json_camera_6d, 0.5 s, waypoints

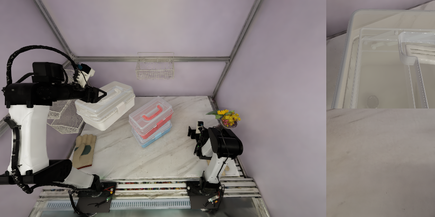R 250 149 874, -1 -51 86, 100 0 1, 91. L -316 -81 551, 35 -14 93, 90 32 -29, 71. Camera 801, 1 -63 -77
{"right": {"position": [0.250, 0.149, 0.874], "rotation": [0.004, -0.861, -0.508, 1.000, -0.003, 0.012], "gripper": 0.091}, "left": {"position": [-0.316, -0.081, 0.551], "rotation": [0.252, -0.937, -0.240, 0.902, 0.318, -0.293], "gripper": 0.071}}

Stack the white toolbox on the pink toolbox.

{"right": {"position": [0.248, 0.148, 0.873], "rotation": [0.001, -0.861, -0.509, 1.000, -0.008, 0.016], "gripper": 0.092}, "left": {"position": [-0.230, -0.105, 0.516], "rotation": [0.262, -0.863, -0.432, 0.839, 0.425, -0.341], "gripper": 0.030}}
